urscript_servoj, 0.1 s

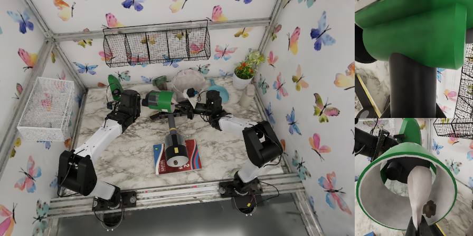R joints 21 93 51 30 -47 -4, 367 -37 232, 38 92 -12, 92 -39 -8, 6. L joints -25 85 67 -15 -20 -98, 419 173 233, 85 -2 -53, 52 -10 85, 36. Camera -187 3 970, 54 -4 -84, -10 -100 -2
servoj([0.3661, 1.6172, 0.8959, 0.5313, -0.8144, -0.0661]) # right
rq_move(239) # right
servoj([-0.4334, 1.4896, 1.1612, -0.2654, -0.3484, -1.7190]) # left
rq_move(155) # left

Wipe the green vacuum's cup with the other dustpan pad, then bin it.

servoj([0.3952, 1.5887, 0.8668, 0.5639, -0.8328, 0.6397]) # right
rq_move(255) # right
servoj([-0.4309, 1.4890, 1.1636, -0.2687, -0.3495, -1.7168]) # left
rq_move(255) # left
